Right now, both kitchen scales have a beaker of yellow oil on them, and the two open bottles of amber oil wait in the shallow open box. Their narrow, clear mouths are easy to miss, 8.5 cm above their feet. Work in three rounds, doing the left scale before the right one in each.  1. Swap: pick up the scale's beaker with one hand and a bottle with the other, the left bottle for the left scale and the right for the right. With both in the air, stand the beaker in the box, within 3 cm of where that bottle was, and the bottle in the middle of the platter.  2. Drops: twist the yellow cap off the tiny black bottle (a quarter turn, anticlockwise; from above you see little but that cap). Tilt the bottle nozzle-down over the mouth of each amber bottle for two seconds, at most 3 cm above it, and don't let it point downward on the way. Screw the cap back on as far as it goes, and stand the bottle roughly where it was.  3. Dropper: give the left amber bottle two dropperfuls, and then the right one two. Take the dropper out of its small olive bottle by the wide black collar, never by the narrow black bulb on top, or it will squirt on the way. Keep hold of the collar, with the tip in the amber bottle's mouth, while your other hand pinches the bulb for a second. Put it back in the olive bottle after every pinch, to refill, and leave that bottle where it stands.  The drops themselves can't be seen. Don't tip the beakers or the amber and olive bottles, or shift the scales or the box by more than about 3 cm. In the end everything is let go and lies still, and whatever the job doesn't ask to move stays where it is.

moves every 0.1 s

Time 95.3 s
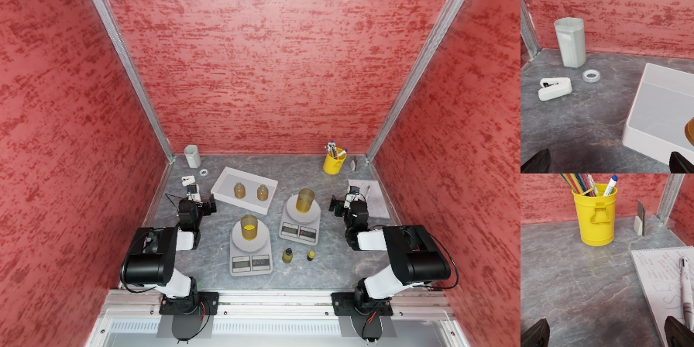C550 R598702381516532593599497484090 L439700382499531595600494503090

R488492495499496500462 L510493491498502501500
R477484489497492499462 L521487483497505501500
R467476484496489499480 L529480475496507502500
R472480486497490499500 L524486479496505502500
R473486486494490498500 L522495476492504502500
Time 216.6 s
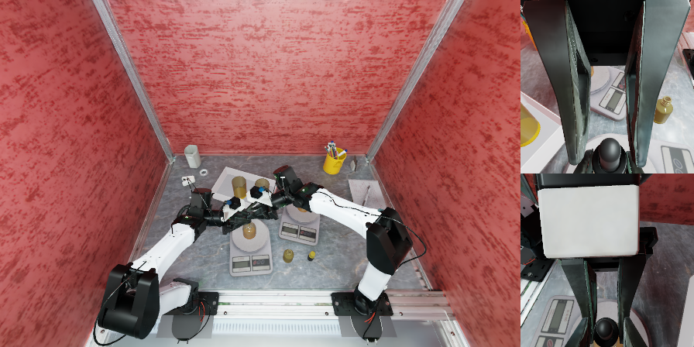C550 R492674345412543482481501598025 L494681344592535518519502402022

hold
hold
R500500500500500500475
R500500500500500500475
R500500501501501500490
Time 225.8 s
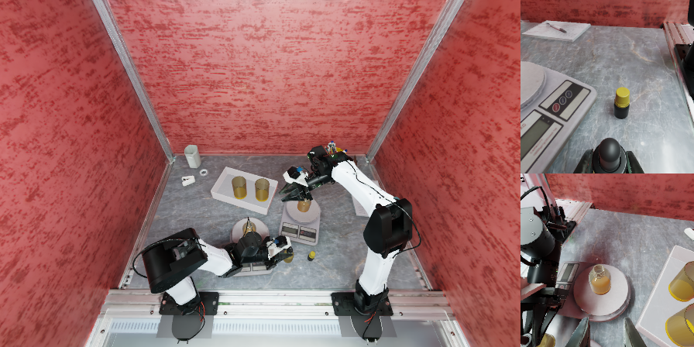C550 R522665357413543476474500597024 L532704322592535518519502402022

L500506500
L500504500
hold
hold
hold
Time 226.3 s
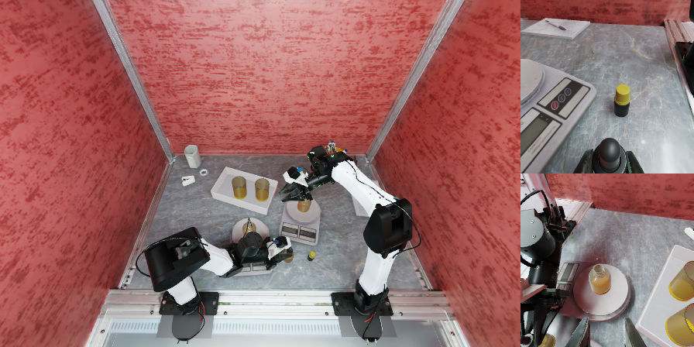C550 R522665357413543476474500597024 L532705322592535518519502402022

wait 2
L499493500
L498486500501500499490
L497474499502500496490
L496464499504500494490
L495460498504500493490
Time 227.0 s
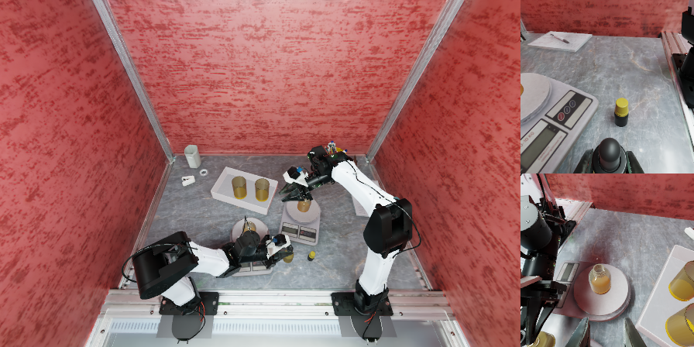C550 R522665357413543476474500597024 L532697322594529520519504402022

R501500500 L494461497504500494490
R511499505500503500500 L494463496504500494490
R522499510500505499500 L493464497504500494490
R530498513500507499500 L499468509504502495490
R532497511500506499500 L505471521503503497490
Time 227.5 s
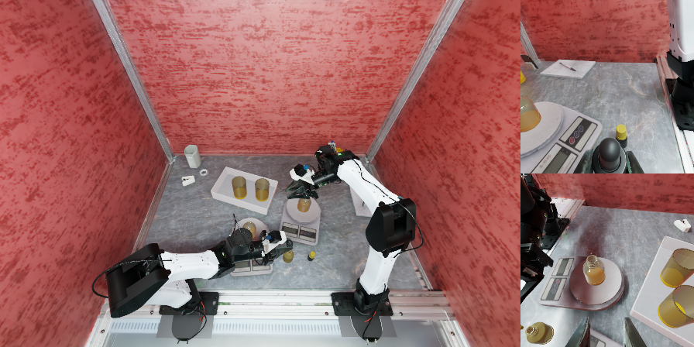C550 R529665361412543482481501598024 L530683322596519520519508402022

R527496508501505500500 L513477533502505500490
R523495505501504500500 L517481537501507502490
R520494505501503500500 L519487536500509504490
R513494502 L513493522500508504490
R513494503501502500500 L512493521500508503490
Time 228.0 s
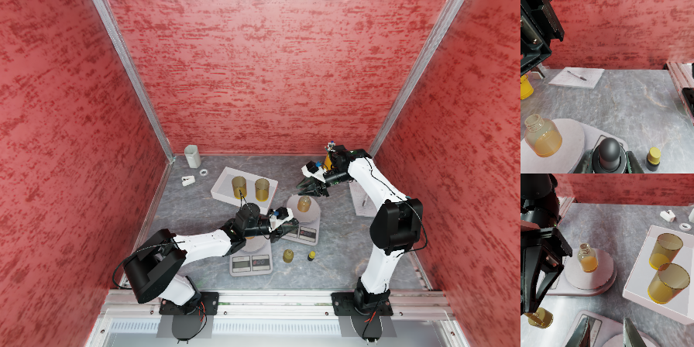C550 R538665365411544488487501599024 L536677337597519517515509402022

R514494505501502500500 L513493524499509504490
R518495508501503500500 L516490535499508504490
R514495506 L512490526500507503490
R514497506500503499500 L511491523499508504490
R516498506500504499500 L512493525499509505490
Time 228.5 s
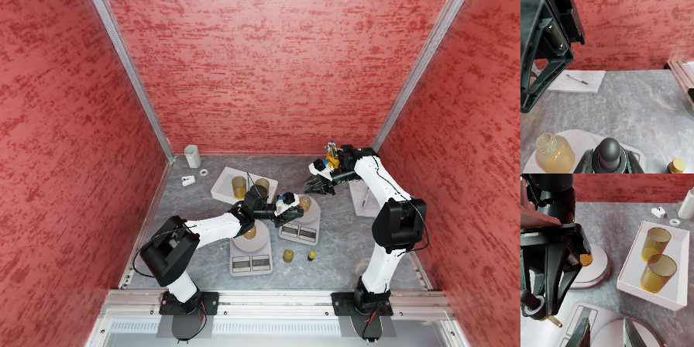C550 R545665367411544493492501600024 L542674349597522509507509401022

R521497509500506499500 L515491535499509505490
R516497507501504500500 L509494525499507504490
R516497507500505500500 L508495522498508505490
R517498507500505500500 L510495523497509506490
R522499509500507499500 L514490533497510506490
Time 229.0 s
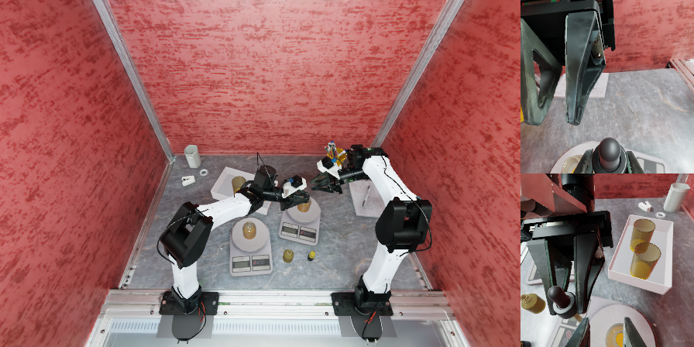C550 R553665371410545501501500600024 L549670362597526502499510401022

R517499507500506499500 L507493523497507505490
R514499506500505499500 L504499517496507505490
R511499505500505500500 L504503513496508506490
R512499506500505500500 L507501518496508505490
R510498505500505500500 L503501514497506504490
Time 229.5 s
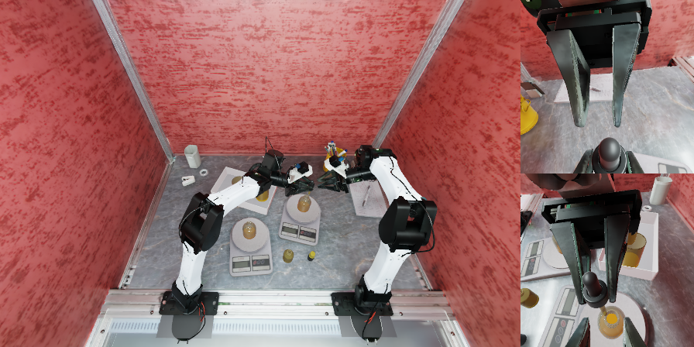C550 R559666374411545508509500600024 L554668373595530496492510401022

R504497504500503500500 L499506507496505504490
R500497502500502500500 L498509504496504503490
R499497501 L500509504497504502490
R497496501 L498508503498503501490
R496496500 L497506502
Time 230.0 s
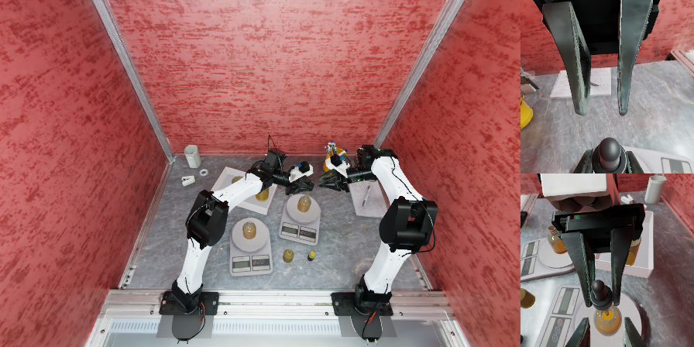C550 R560666375411545510511500599024 L555672374594533492489507401022

R494496500 L497504501
R494496499 L497506501
R493495499 L497509501
R493494498 L497509500
R494493497 L497507500
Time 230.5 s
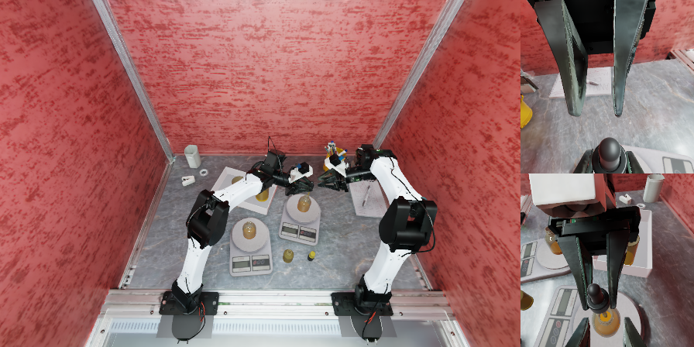C550 R560667376411545510512501599024 L555674375594532492489508401022

R495493497 L497505500
R496493496 L497503500
R496493496 L497503500
R496493496 L496504500
R496493497 L497504500
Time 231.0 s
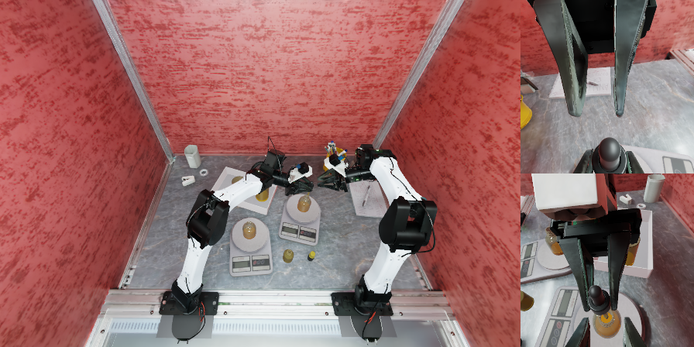C550 R559666376411545510512501599024 L554674375594532491488508401022

R497494497 L497504500
R499496499 L499503499
L499502499
L500501499
hold
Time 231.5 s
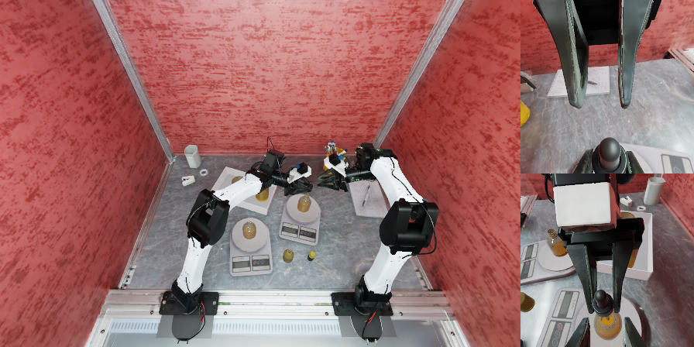C550 R558665375411545510511500599024 L554675375594532490487507401022

hold
hold
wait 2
R497504501 L500502501500500501490
R493508501 L501506501499500501490
R490512502 L501510502498500502490
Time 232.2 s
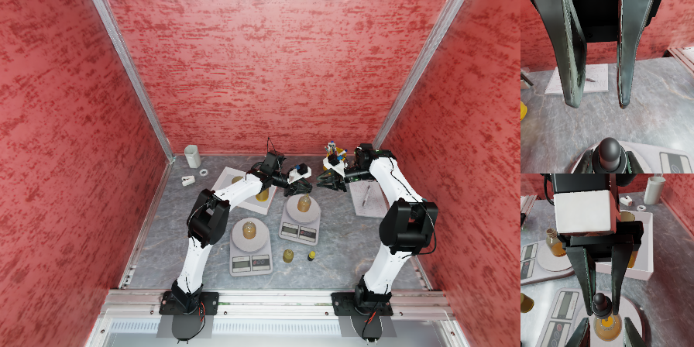C550 R557666375411545510511501599024 L554677374594533489487505401022

R488513502 L501510503
R489510503 L501509503499499501490
R491508503503501500500 L501506503499499501490
R493505503503502500500 L501504502
R495504503503501500500 L501503502
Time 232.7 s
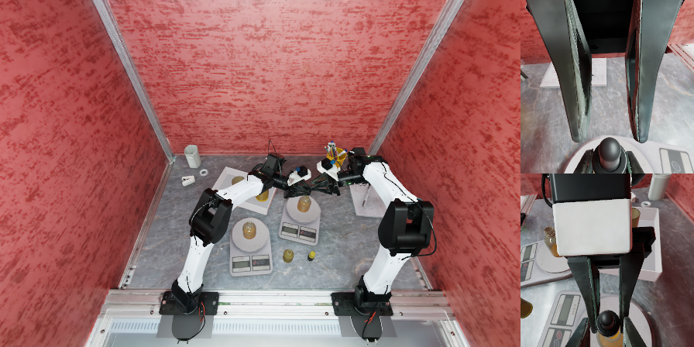C550 R553671375411545509512503599024 L554681375593535488487502401022

R496504504503501499500 L501501502
R495505503 L501499502
R495508502 L501499502
R496506501 L501499502
R498502501 L501499502
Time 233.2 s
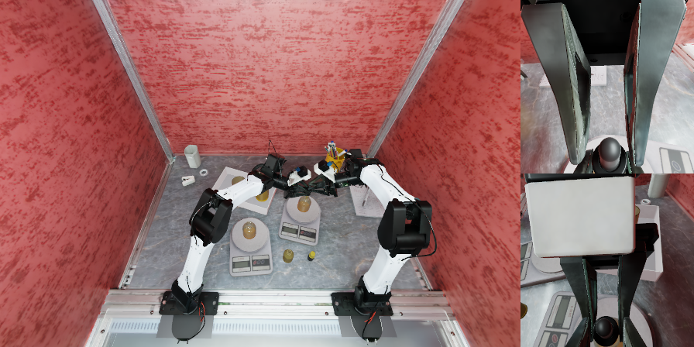C550 R552674376412546509512503599024 L554681375593535488487501401022

L501499502
R499498501 L501499502
R499498500 L501498502
L501498502
L501498502
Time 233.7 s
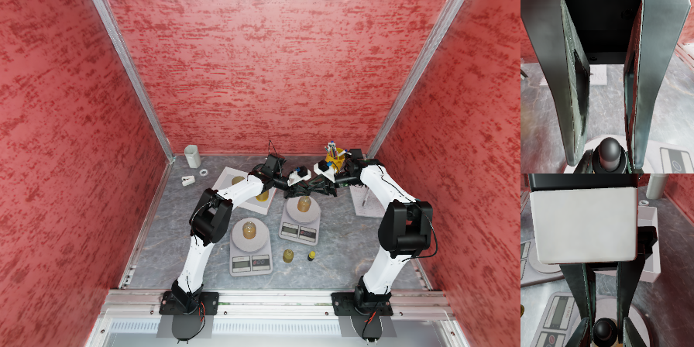C550 R552674376412546511512501599024 L554681375593535489487502401022

L501498501
L501498501
hold
hold
hold
R500500500500500500476
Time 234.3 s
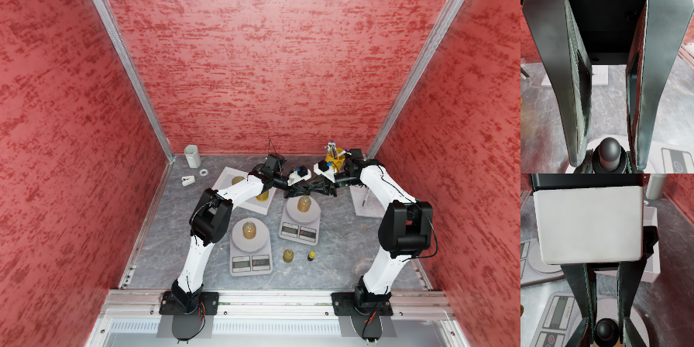C550 R552674376412546511512501599018 L554681375593535489488502401022

R500500500500500500476
R500500500500500500490
R500500500500500501494
R500500500500500501495
R500500500500500501495
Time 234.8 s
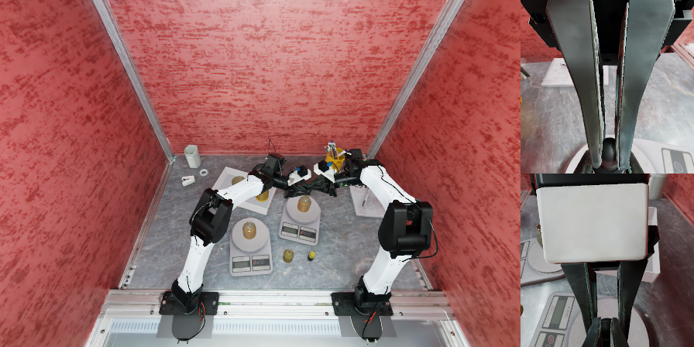C550 R552674376412546511512500599006 L554681375593535490488501401022

hold
hold
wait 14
R500500499499500500520
R500500499499500500521
R510492498499500500516
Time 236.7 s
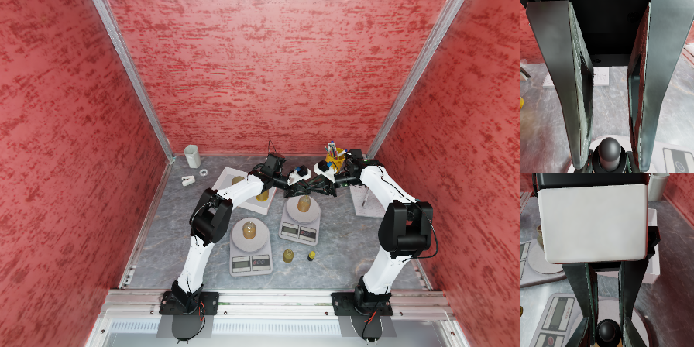C550 R551674376411545510512501599025 L554681376593535490488503401022

R521484498
R525480499 L499492498500500499490
R525480500 L498484497502500498490
R515493497 L498474496504500496490
R507501497498498499500 L497463495506500495490
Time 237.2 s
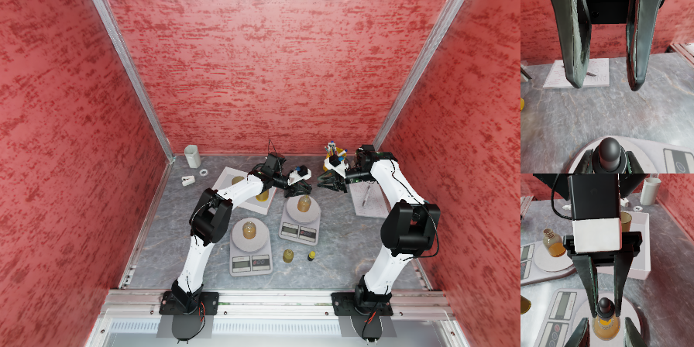C550 R559666375411545512514500599025 L554680376593534490488504401022

R503504498 L493458487507499494490
R503503501 L491458480506499494490
R503502503 L485473469504497495490
R504502504 L482490464501495497490
R504501505 L483502461499494498490
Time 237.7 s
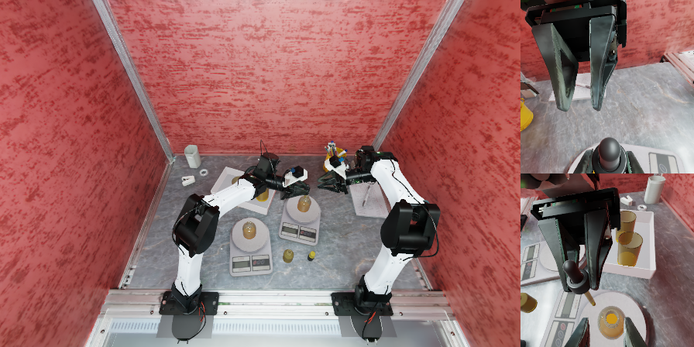C550 R559666374411545511513502599025 L549670366595529493489511401022

R504501505 L484504463499492498490
R504502505 L484501465500491497490
R504502505 L482500465500490497490
R504502505 L482499465500489497490
R504502505 L483500465500489497490
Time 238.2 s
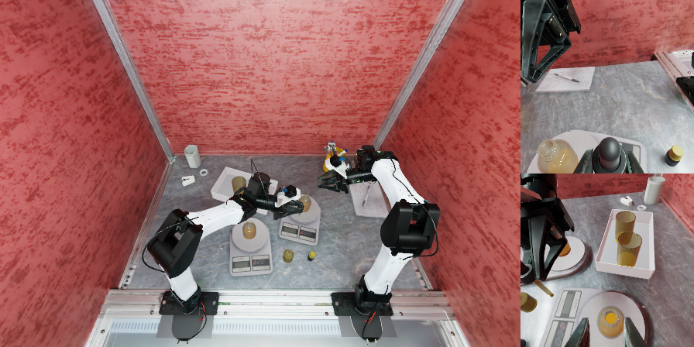C550 R559666374411545511512501599025 L541674349596528498495509401022

R504502504 L483502466500489497490
R503501502 L484504467499488497490
R502499501 L484506467499487497490
R502499500 L485507468498486496490
R502499500 L486509469498485496490
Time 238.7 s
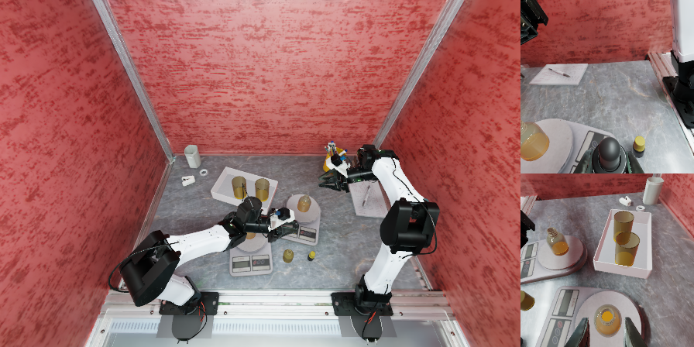C550 R560665375411545511512500599025 L535677331596526506503509400022

R502500499 L487509473498485496490
R502500500 L488508478498486496490
L491504491499488497490
L492507498499488497490
R501500500 L493510499499490498490
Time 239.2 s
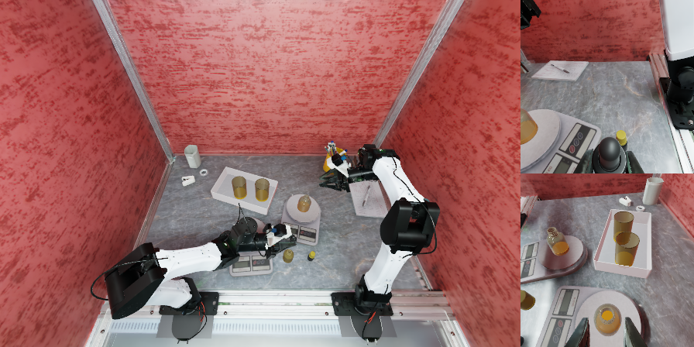C550 R561665375411545511512500599025 L533680322596524514512509401022

L492514496498491498490
L493510497498493498490
L495507501499493498490
L496507503499494498490
L496510503499495499490
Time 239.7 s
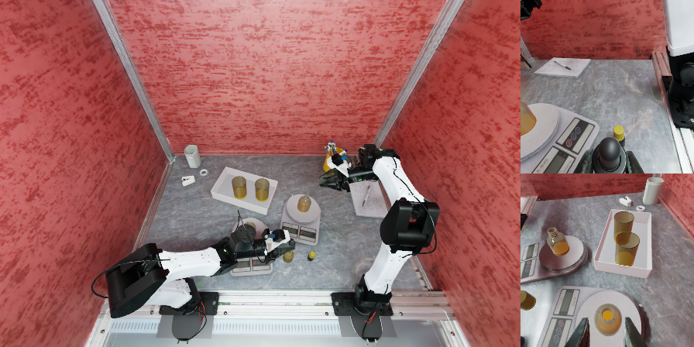C550 R561665375411545511512501599025 L532683321596522517516508402022

L496514502499496500490
L496516502498496500490
L496514502498496500490
L496510502499496500490
L495507501499496500490
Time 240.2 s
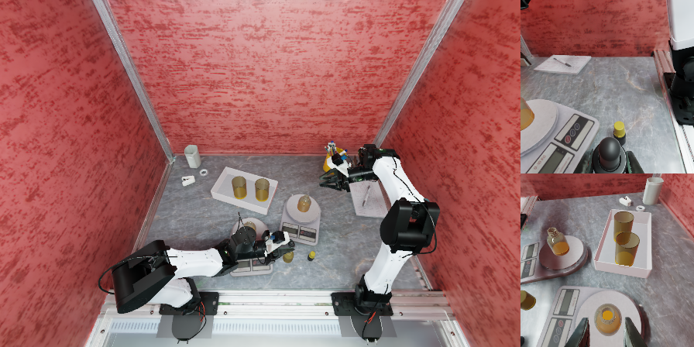C550 R561665375411545511512500599025 L532686321596523518516508402022

L495506501499496500490
L495507501498497500490
L495507501498497500490
L495507501498497500490
L496507501498497501490
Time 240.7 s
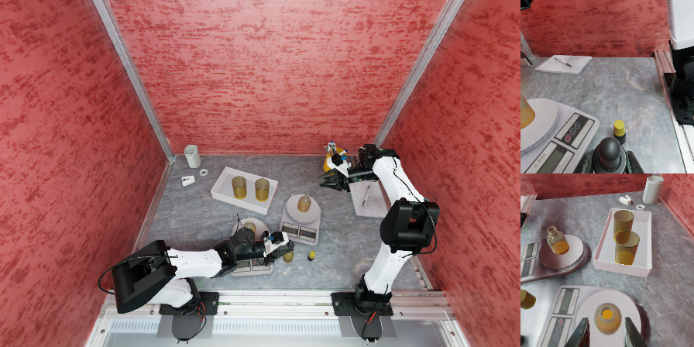C550 R561665375412545511512500599025 L531687321596522518517508402022

L498504501
hold
hold
hold
hold
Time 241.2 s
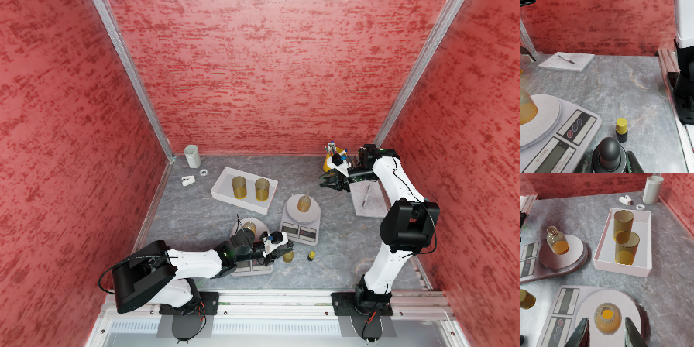C550 R561665375412545511512500599025 L531687321595523520519507402022

hold
L501504500
L501507500499500501490
L501507500
L501506501499500502490
L502506501
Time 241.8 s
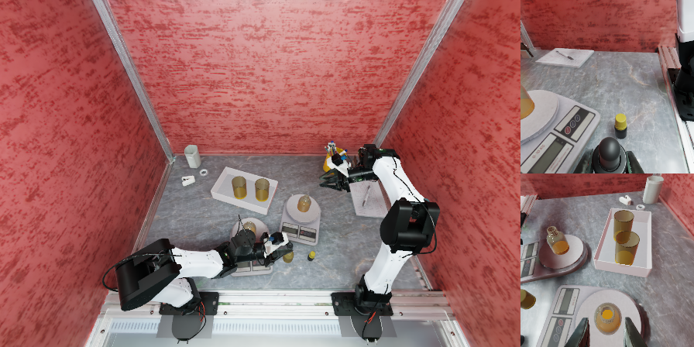C550 R561665375412545511512500599025 L531690321595525520519506402022

L502507502
L502506501500500501490
L501501501
L501498501
L501498501
L501498501
L501498501
L501498501
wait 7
L502506501499500501490
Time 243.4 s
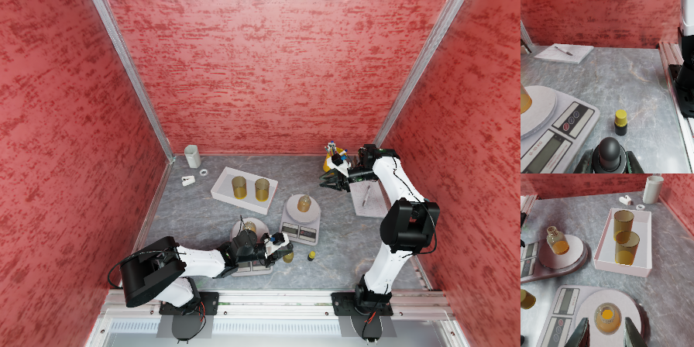C550 R561665375412545511512500599025 L531693321594526520519506402022

L503515502498500503490
L503520502497500504490
L503518502498500503490
L502509502
L502506502500500500490
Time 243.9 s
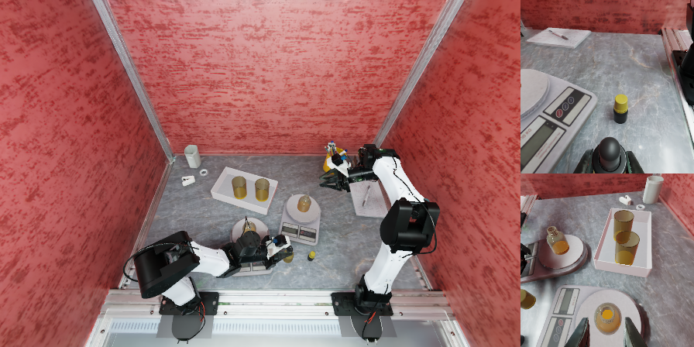C550 R561665375412545511512500599025 L532700322593532519519503402022

L501506501499500500490
L501507501499500501490
L500505501
L500505501499500501490
L500505501
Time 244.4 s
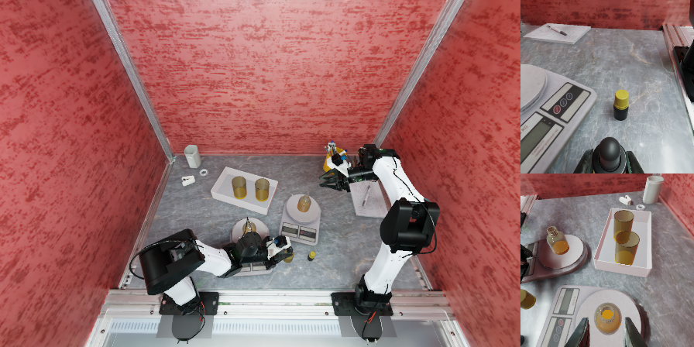C550 R561665375412545511512500599025 L532703322592534519519502402022

L500508501499500502490
L500509500
L500505500
L500502501
hold
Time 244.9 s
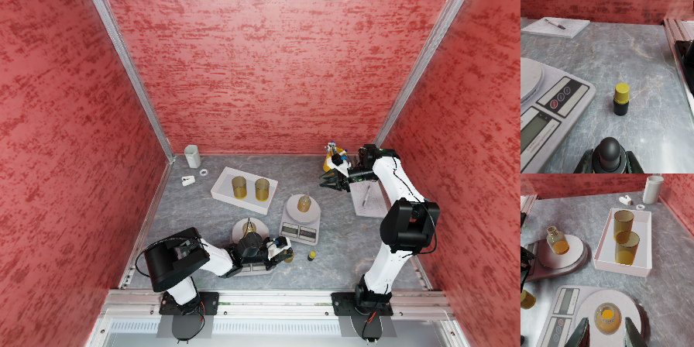C550 R561665375412545511512500599025 L532706322592536518519502402022

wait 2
L499493501
L498486500501500498490
L497474499502500496490
L496464498504500494490
L494461497504500493490
L493463496504500494490
